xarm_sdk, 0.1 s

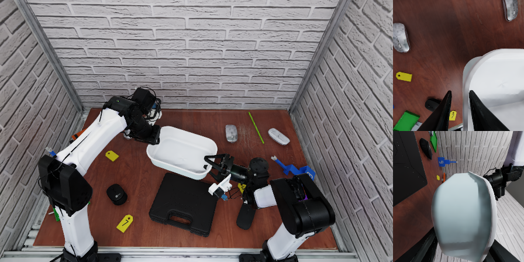R 304 -94 175, 35 93 1, -1 -1 100, 63. L 388 114 200, 23 -20 -95, -33 -94 12, 34. Camera -119 -43 881, 63 -1 -77, 0 -100 2
right.set_servo_cartesian([304.4, -94.1, 175.4, 89.2, 0.4, 159.2])
right.set_gripper_position(577)
left.set_servo_cartesian([387.5, 114.0, 200.0, 173.0, -16.4, -17.3])
left.set_gripper_position(314)

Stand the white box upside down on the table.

right.set_servo_cartesian([305.3, -94.2, 173.5, 89.6, -0.9, 158.7])
right.set_gripper_position(476)
left.set_servo_cartesian([375.5, 122.8, 238.2, 172.2, -18.5, -17.6])
left.set_gripper_position(705)
